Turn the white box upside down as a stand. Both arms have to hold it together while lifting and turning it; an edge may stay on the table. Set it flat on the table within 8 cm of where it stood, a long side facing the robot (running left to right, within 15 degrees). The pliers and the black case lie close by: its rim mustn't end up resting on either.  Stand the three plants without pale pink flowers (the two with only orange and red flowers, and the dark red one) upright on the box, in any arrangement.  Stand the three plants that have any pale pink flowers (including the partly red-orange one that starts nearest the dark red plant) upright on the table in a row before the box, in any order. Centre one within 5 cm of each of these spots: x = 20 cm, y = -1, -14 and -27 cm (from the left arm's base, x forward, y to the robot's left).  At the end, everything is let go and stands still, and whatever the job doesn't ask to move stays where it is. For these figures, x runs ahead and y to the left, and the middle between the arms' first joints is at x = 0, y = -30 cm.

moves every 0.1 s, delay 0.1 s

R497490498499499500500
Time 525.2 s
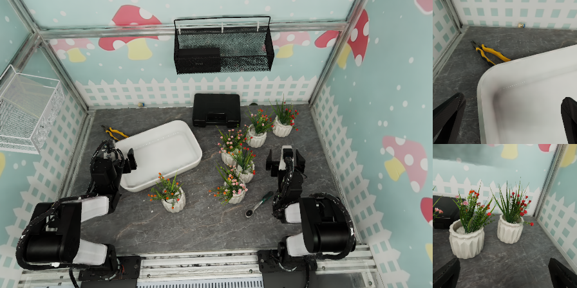C555 R569701382511506599599486490092 L408709386484529594599505515092

R494479496499498500500
R483469491497494499500
R472468488494490498500
R465481485489488498500
R464496483485487497500
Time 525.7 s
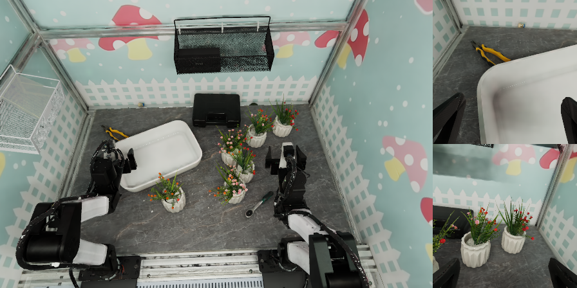C555 R564687378505502600599487496092 L408709386484529594599505515092

R464508482482487496500
R463510481482487495500
R462506479484486495500
R463503478486486495500
R464503478487487495500
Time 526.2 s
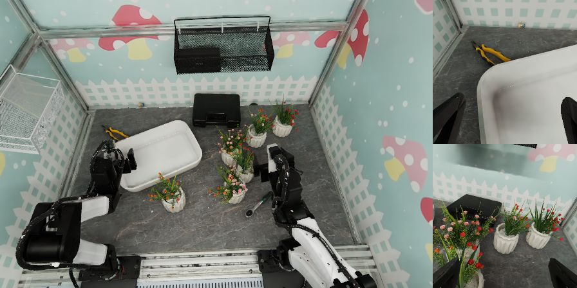C555 R546685369483518597597484520092 L408709386484529594599505515092

R464503478487487495500
R465503478488488495500
R468501478489489496500
R469502478490489496500
R469501478491490497500
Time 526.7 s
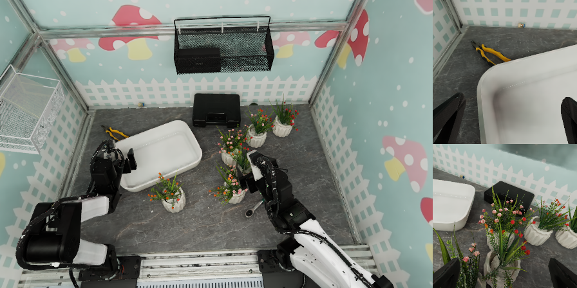C555 R530687360465532588589483542092 L408709386484529594599505515092

R468502479491490498500
R468501480492490498500
R468502482491490498500
R468503482492490499500
R467502482492490499500
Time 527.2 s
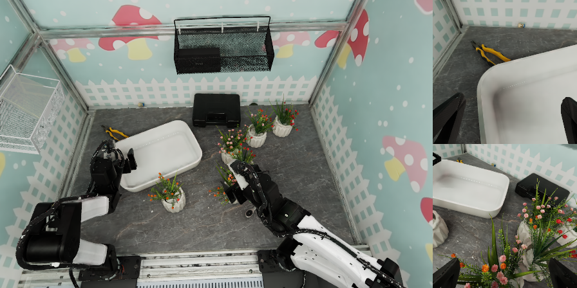C555 R515690350450544575578484561092 L408709386484529594599505515092

R466503481492489500500
R465503481492489500500
R463501481492488501500
R462503481492487501500
R462503481492487502500
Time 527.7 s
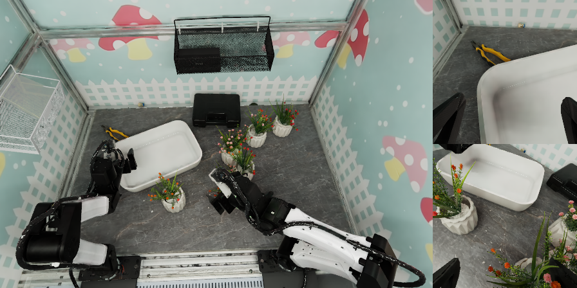C555 R502697341442555560566488574092 L408709386484529594599505515092

R473499487494491503500
R474496489495492504500
R475493491496493504500
R473494490497492504500
R476493492498493505500
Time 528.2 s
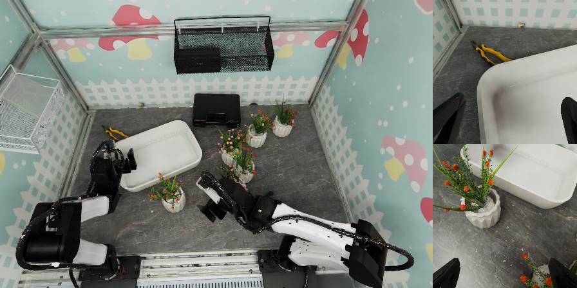C555 R492703335438564546555494583092 L408709386484529594599505515092

R479491494498494505500
R481489496499495505500
R482489497499496505500
R483489497499496505500
R483490497499496505500
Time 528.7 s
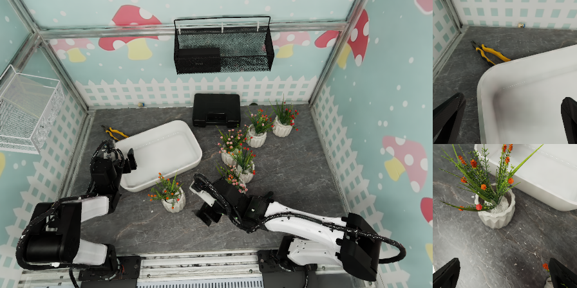C555 R489705332436565540550497587092 L408709386484529594599505515092

R483489497499496505500
R484489497500497505500
R486487498501498505500
R488486500501499505500
R490486501501499505500
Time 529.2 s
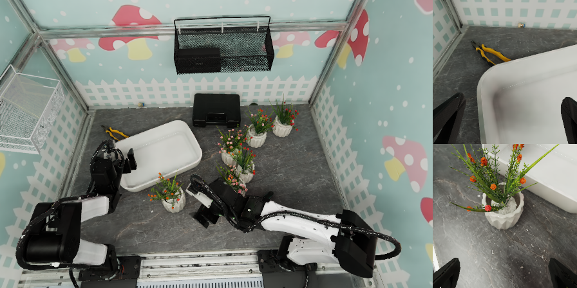C555 R486706330434566536547498588092 L408709386484529594599505515092

R491486502501500505500
R491486502501500505500
R492487502501500505500
R493489502501500504500
R495493500
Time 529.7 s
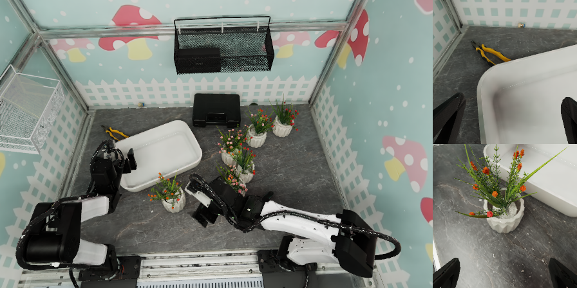C555 R485704331432564537547499588092 L408709386484529594599505515092

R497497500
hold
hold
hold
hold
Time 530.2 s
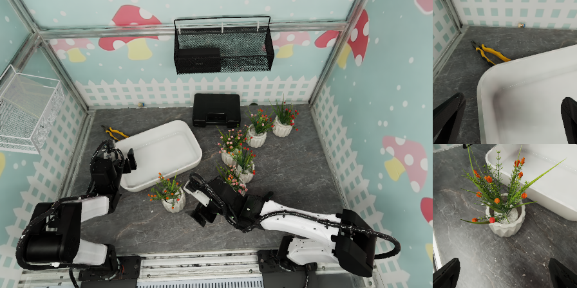C555 R484703331431563537547500588092 L408709386484529594599505515092

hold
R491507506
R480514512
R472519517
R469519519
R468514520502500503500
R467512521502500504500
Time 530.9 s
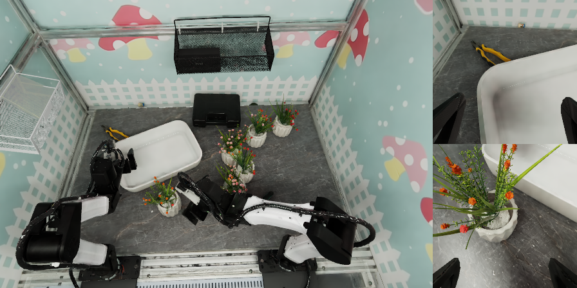C555 R476712335434566535547500588092 L408709386484529594599505515092

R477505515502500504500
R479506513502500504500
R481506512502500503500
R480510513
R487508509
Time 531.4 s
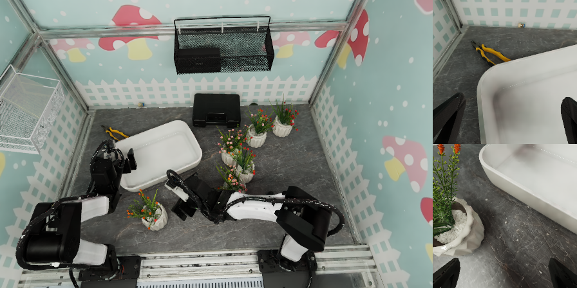C555 R466716340432564536546500589092 L408709386484529594599505515092

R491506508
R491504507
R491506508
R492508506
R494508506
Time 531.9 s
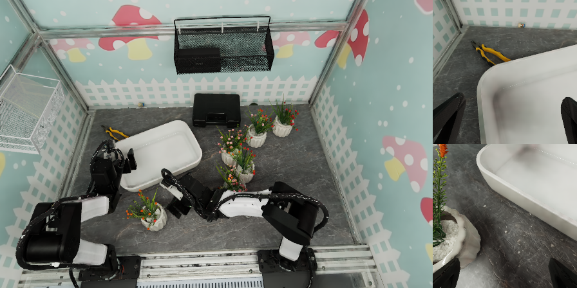C555 R461719342431563536546500589092 L408709386484529594599505515092

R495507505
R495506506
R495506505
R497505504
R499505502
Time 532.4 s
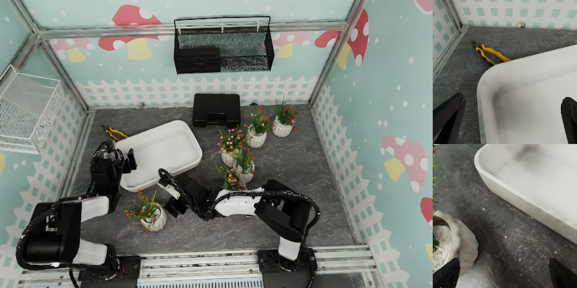C555 R458721344431563536546500589092 L408709386484529594599505515092

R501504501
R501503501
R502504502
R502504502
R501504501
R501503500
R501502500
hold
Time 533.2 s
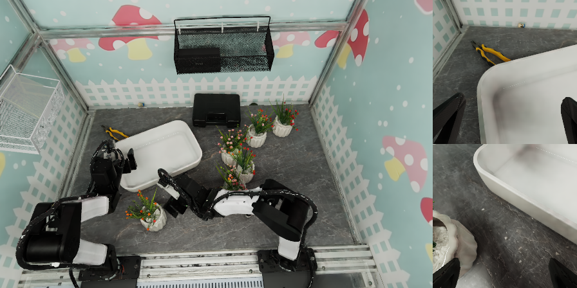C555 R458722344431563536546500589092 L408709386484529594599505515092

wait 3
R508492492
R515483484500498500500
R516476472500496500500
R515472465500494499500
R505479460499491499500
R501491460499491497500
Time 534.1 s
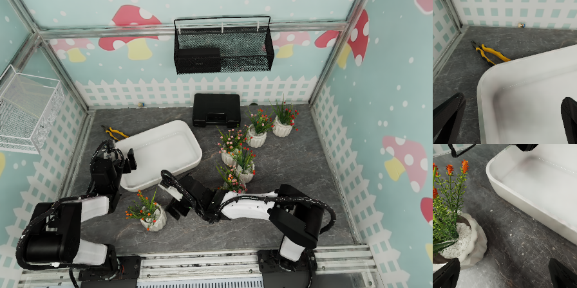C555 R460713338428560534543500590092 L408709386484529594599505515092

R498502466498492495500
R494506471498493495500
R486507478499494497500
R477509484500494498500
R472513491500496499500
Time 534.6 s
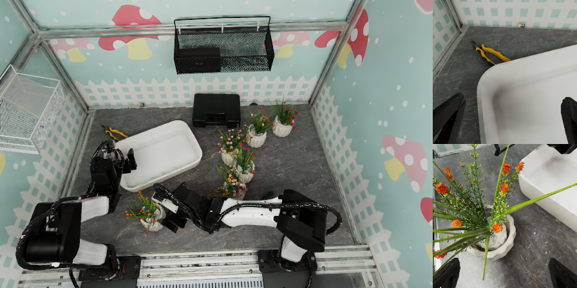C555 R456713326427563525533500595092 L408709386484529594599505515092

R472514496500497500500
R475509499
R481501499
R484498500501499503500
R485498500
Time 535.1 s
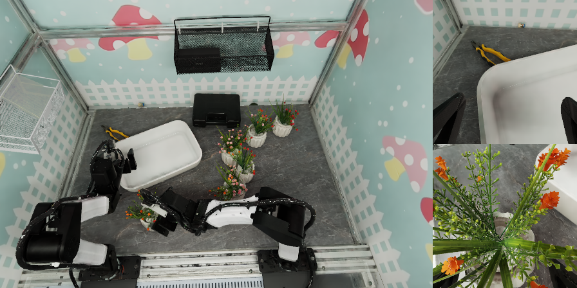C555 R448720325427565523530500595092 L408709386484529594599505515092

R485501501
R487503500
R489503500
R489501500
R489500500
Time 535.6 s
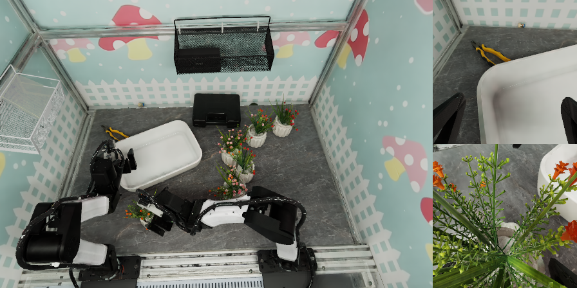C555 R444722326427564522530501595092 L408709386484529594599505515092

R489500500
R492499499
R494498498
R496498498
R496497497
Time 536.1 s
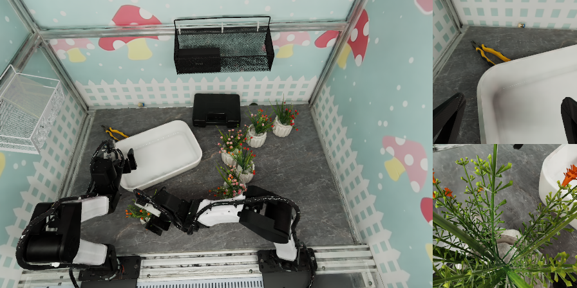C555 R442723327426564522530501595092 L408709386484529594599505515092

R496497497
R497498498
R498499500
hold
hold
